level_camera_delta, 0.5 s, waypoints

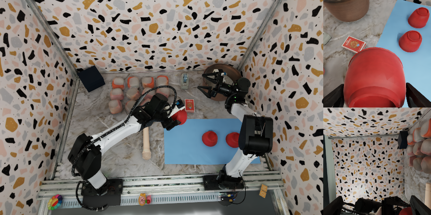R 210 705 542, -94 -4 35, -6 100 -3, 93. L 75 791 391, 68 67 30, 40 1 -92, 79. Camera 978, 1 87 49, 100 -1 0

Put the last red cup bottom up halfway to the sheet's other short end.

R527469516505513499501 L542559460474491550495
